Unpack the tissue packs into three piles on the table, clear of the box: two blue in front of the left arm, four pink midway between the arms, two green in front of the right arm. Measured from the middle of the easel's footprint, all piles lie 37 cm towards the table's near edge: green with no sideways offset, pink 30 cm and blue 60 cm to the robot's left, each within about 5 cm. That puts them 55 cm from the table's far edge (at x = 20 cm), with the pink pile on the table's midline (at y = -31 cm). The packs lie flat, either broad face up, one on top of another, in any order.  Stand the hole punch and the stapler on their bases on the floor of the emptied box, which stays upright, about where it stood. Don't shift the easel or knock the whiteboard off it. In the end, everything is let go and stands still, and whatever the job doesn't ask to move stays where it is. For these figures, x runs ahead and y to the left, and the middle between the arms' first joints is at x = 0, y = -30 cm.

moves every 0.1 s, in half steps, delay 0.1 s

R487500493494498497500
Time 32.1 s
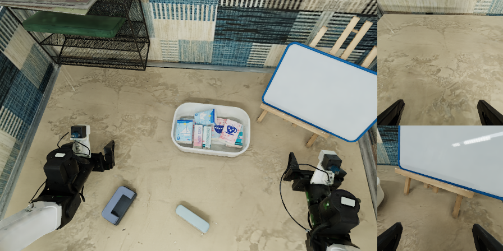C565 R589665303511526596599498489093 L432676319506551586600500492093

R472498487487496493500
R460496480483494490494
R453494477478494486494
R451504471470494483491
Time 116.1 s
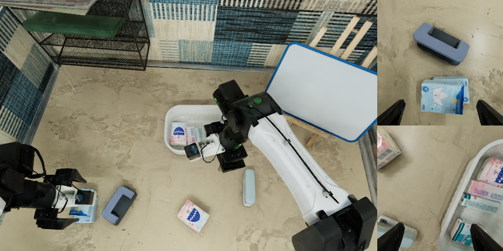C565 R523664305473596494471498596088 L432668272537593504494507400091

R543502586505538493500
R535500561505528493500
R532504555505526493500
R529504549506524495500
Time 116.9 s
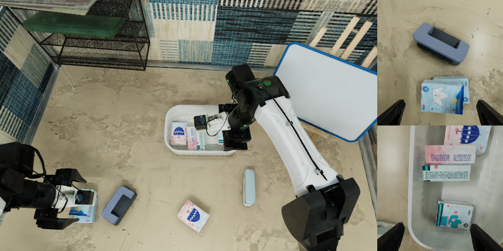C565 R529668319475597500494498600088 L432668272537593504494507400091

R519500544510514497500
R520500540510514497500
R522502538508512497500
R522500536508512497500
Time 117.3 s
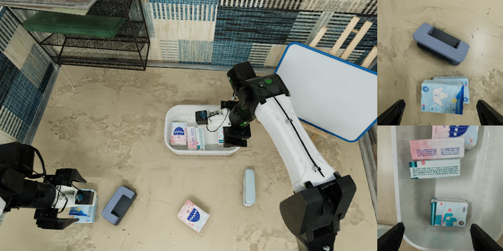C565 R531669322475597502500498600088 L432668272537593504494507400091

R520500538510512497500
R519500532508512497500
R517496528508508497500
R515494527510506497500
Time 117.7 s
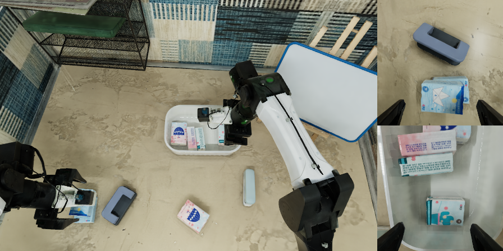C565 R532670325475597503503498600088 L432668272537593504494507400091

R512494523508504497500
R512494521508504497500
R512494521508504497500
R512494517508504497500
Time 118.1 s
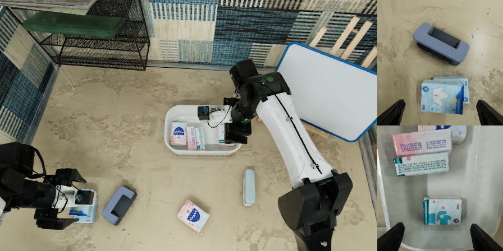C565 R532670326476597504504496600088 L432668272537593504494507400091

R507496513506502497500
R503498510
R499496506
R498498504
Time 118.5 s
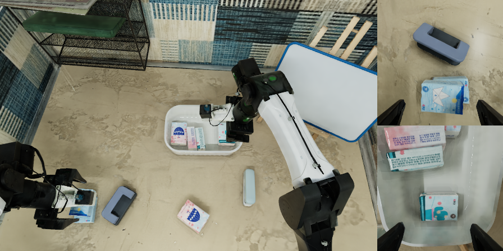C565 R534670327477597506505495600088 L432668272537593504494507400091

hold
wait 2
R496514502
R492528505496498502500
R492542503494498501500
